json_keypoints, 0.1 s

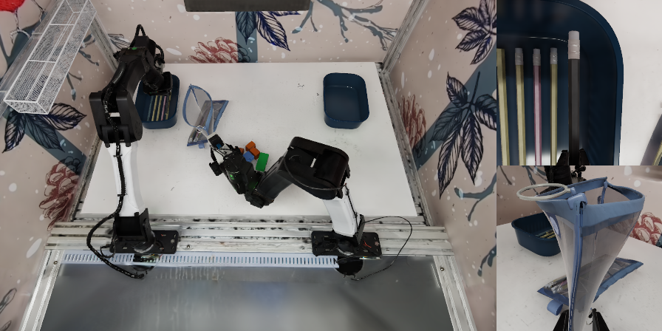R 289 97 123, 84 53 -12, 55 -83 14, 15. L 549 303 79, 31 -11 -95, 7 -99 14, 6. Camera -198 -36 882, 47 3 -88, 1 -100 -2
{"right": {"points": [188.3, 33.4, 136.6, 279.1, 112.1, 120.0, 298.5, 82.8, 125.0]}, "left": {"points": [511.8, 316.0, 192.9, 549.6, 289.7, 81.3, 547.7, 315.8, 77.6]}}

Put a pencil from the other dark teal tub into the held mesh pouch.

{"right": {"points": [190.0, 27.9, 134.6, 285.6, 99.6, 119.8, 296.4, 83.0, 122.6]}, "left": {"points": [472.6, 304.5, 273.6, 520.3, 285.6, 164.6, 516.6, 305.0, 161.5]}}
